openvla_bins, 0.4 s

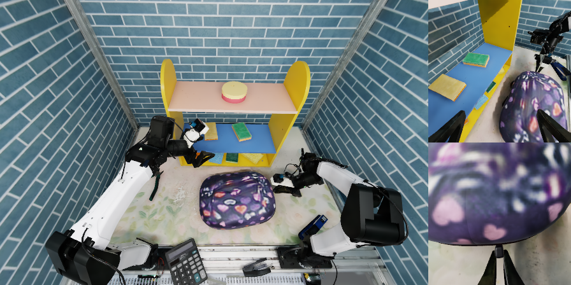R 292 224 754, -63 51 59, -1 -76 65, 9. L -31 16 616, 78 -3 62, 48 67 -57, 93. Camera 798, 1 -64 -77

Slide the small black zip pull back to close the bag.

128 115 139 128 128 128 14 128 128 128 128 128 128 255
